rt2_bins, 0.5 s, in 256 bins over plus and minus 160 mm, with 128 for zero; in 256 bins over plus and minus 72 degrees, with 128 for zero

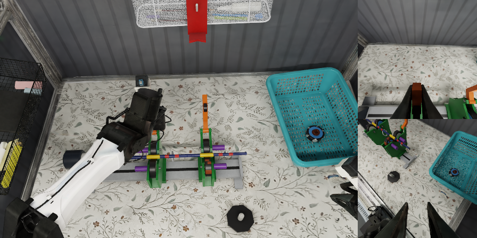R 200 -338 229, 49 45 -74, 67 -74 0, 36. L 453 133 228, 79 2 -62, 2 -100 0, 14. Camera -16 -7 924, 53 7 -85, 2 -100 -7

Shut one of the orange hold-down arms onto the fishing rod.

0 129 129 130 127 128 129 153 67 126 107 128 121 128 222
